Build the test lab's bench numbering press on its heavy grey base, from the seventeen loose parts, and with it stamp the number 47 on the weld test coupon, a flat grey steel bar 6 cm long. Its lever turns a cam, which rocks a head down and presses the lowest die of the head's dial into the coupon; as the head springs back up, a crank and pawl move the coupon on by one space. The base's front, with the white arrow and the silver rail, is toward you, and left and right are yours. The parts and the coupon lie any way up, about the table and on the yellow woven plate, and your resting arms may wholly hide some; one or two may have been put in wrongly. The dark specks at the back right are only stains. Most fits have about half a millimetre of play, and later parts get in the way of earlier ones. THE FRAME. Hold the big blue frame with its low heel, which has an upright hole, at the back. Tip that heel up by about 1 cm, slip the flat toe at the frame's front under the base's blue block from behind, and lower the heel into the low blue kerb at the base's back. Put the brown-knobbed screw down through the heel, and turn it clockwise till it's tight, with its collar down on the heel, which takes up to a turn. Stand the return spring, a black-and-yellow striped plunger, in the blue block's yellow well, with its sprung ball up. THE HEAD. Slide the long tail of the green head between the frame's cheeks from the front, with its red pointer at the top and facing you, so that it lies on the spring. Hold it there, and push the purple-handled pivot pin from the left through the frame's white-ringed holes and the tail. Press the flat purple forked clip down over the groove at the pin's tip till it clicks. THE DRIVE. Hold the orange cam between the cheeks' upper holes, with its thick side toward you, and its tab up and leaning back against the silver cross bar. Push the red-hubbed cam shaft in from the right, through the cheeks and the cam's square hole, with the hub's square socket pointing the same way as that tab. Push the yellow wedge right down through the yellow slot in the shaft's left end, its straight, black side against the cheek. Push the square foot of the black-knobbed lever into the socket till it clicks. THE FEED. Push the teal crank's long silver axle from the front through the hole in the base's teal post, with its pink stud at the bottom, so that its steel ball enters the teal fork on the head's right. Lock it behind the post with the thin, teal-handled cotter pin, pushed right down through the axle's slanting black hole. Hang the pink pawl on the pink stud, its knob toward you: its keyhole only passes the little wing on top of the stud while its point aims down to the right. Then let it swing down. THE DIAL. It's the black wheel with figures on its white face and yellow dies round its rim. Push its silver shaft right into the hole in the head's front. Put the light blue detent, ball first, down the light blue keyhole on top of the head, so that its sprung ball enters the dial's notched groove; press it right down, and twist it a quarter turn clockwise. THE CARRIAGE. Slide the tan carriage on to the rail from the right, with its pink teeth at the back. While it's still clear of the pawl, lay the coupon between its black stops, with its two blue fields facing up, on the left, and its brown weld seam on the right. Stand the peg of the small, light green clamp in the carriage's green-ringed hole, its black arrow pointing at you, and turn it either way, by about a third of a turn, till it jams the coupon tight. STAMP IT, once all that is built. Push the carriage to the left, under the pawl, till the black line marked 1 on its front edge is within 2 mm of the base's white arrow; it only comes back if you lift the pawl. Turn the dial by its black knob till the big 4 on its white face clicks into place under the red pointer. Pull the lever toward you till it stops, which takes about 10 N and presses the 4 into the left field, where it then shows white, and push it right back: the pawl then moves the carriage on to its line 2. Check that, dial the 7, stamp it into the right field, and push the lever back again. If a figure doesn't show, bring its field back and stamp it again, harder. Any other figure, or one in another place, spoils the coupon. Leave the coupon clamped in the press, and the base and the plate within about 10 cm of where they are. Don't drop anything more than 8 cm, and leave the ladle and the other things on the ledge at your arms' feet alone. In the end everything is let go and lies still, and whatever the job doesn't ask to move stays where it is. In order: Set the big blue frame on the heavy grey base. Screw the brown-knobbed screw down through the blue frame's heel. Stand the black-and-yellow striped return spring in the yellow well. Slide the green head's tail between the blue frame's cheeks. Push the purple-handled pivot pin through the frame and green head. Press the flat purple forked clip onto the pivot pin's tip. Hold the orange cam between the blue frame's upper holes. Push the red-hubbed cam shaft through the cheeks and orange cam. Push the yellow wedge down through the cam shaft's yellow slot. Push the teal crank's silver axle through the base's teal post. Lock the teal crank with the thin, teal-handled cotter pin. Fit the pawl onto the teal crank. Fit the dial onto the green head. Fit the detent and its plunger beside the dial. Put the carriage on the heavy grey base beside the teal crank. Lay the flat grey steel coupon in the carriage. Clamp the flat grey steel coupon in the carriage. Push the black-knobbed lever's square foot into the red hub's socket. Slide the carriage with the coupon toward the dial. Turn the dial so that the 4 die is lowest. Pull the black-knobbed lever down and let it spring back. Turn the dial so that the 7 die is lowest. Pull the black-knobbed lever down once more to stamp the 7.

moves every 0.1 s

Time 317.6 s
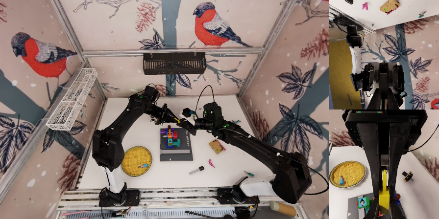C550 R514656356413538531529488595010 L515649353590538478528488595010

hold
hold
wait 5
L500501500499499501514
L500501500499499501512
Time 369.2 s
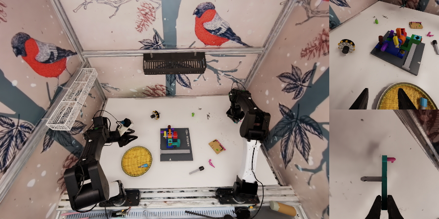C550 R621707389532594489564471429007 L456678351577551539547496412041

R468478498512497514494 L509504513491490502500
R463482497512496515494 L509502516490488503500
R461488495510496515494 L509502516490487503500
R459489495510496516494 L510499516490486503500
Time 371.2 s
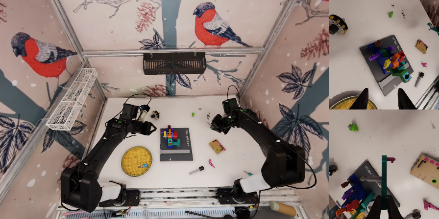C550 R568685364471591531568542440007 L481670356558572538580461454041

R457490492509500516494 L507491498490485503500
R463489497508500513494 L505492501493487503500
R463487499509500514494 L502493498493486503500
R461487499510500515494 L500495494492485504500
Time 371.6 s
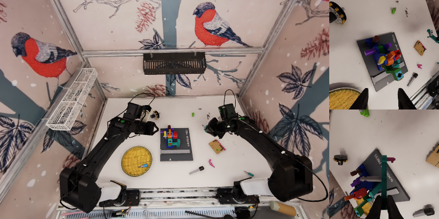C550 R557683358461584537564554445007 L484669352553577535584457468041

R456488493510499516494 L501493489491485504500
R463487497509500514494 L500491493495487503500
R463484500509500515494 L496491490495487502500
R460484499510500515494 L493491485495486502500
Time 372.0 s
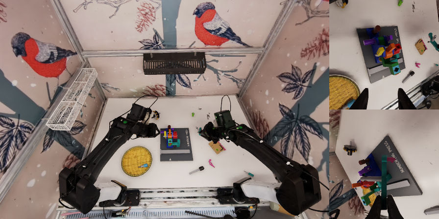C550 R547681352451577541559564450007 L485669347549581531587455481041

R454485494511499517494 L493491479494485502500
R464485499509501514494 L493492484496488503500
R466482502510502514494 L493495493498491503500
R462480502512503515494 L493498501500493503500
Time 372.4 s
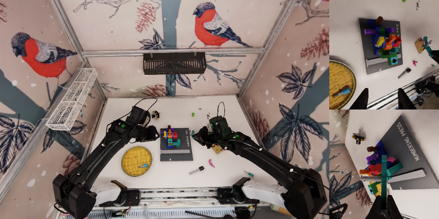C550 R537680347442570543553572455007 L485667341547583530588454490041

R460482498512502516494 L495498504501495503500
R457480496512502517494 L496497505503496503500
R456477499513503519494 L496497505503497503500
R460476501513503518494 L498496505503498502500
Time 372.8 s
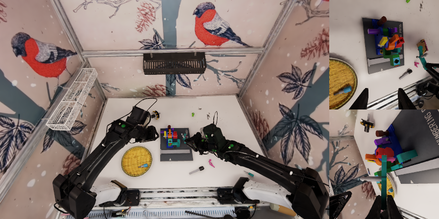C550 R524680339433559545546581462007 L484668341544584531589456493041

R459475501511504515494 L499495504503499501500
R458473501509505512494 L500495503
R453475498507505510494 L501495502
R463479504505505508494 L501496501
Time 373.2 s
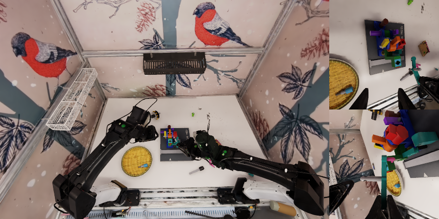C550 R513678333429554546542584466007 L483668342543584533590457493041

R462475506505506508494 L501496501
R458472504505506508494 L501497501
R452473500505505508494 L501498501
R459477502505505508494
